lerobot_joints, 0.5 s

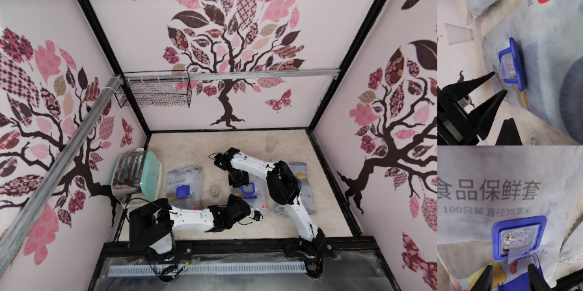R joints 47 133 112 -86 12 46, 285 -49 67, -5 -35 -94, 5 -94 35, 36. L joints -73 89 40 3 -35 54, 200 -18 101, 73 -37 -58, -54 20 -82, 0. Camera -139 61 914, 64 1 -77, -2 -100 -3
{"right_j1.pos": 47.0, "right_j2.pos": 132.8, "right_j3.pos": 111.7, "right_j4.pos": -85.9, "right_j5.pos": 11.9, "right_j6.pos": 46.0, "right_grip.pos": 39, "left_j1.pos": -72.8, "left_j2.pos": 88.8, "left_j3.pos": 39.6, "left_j4.pos": 3.3, "left_j5.pos": -35.5, "left_j6.pos": 54.2, "left_grip.pos": 0}

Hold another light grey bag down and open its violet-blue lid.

{"right_j1.pos": 45.6, "right_j2.pos": 132.2, "right_j3.pos": 105.5, "right_j4.pos": -80.3, "right_j5.pos": 15.3, "right_j6.pos": 46.9, "right_grip.pos": 39, "left_j1.pos": -72.8, "left_j2.pos": 88.9, "left_j3.pos": 39.5, "left_j4.pos": 3.0, "left_j5.pos": -35.2, "left_j6.pos": 54.1, "left_grip.pos": 0}
